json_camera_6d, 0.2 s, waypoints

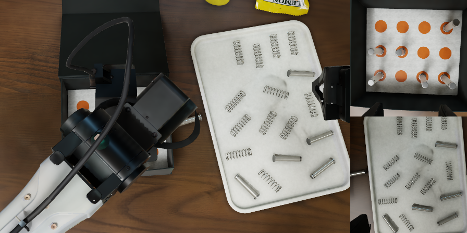R 236 -44 638, -20 -17 97, 98 -10 18, 74. L -87 20 680, -14 -13 98, 99 -6 14, 39. Camera 872, 11 -24 -96
{"right": {"position": [0.236, -0.044, 0.638], "rotation": [-0.061, -0.980, -0.189, 0.979, -0.096, 0.182], "gripper": 0.074}, "left": {"position": [-0.087, 0.020, 0.680], "rotation": [-0.041, -0.990, -0.133, 0.989, -0.060, 0.135], "gripper": 0.039}}

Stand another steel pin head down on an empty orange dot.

{"right": {"position": [0.183, -0.033, 0.684], "rotation": [0.272, -0.962, -0.005, 0.945, 0.266, 0.190], "gripper": 0.058}, "left": {"position": [-0.087, 0.020, 0.680], "rotation": [-0.042, -0.990, -0.134, 0.989, -0.060, 0.135], "gripper": 0.040}}
